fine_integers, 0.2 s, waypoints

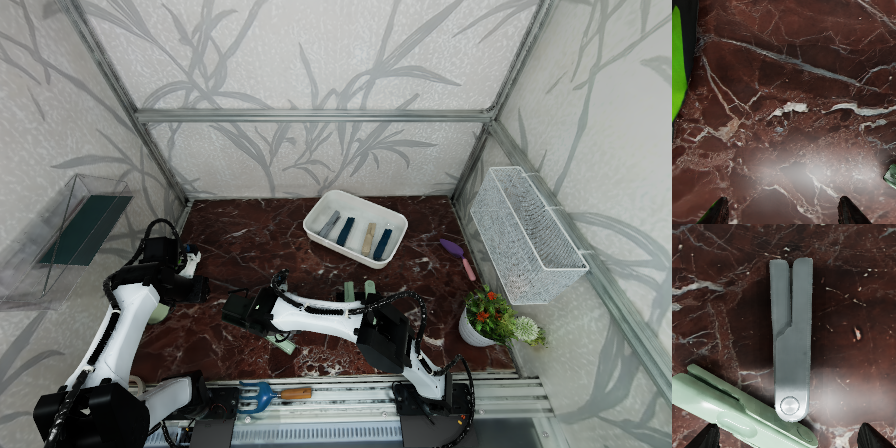R 189 96 100, 37 -2 -93, -1 -100 1, 71. L 246 333 157, 33 0 -94, 0 -100 0, 58. Camera -108 -38 891, 63 -2 -78, -2 -100 1
18898,9639,9987,30700,-187,5826,7114,24568,33300,15656,-30957,-30,-5221,5751

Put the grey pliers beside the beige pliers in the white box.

19604,9575,9016,30680,-98,5763,7138,24564,33297,15644,-30959,-29,-5216,5780
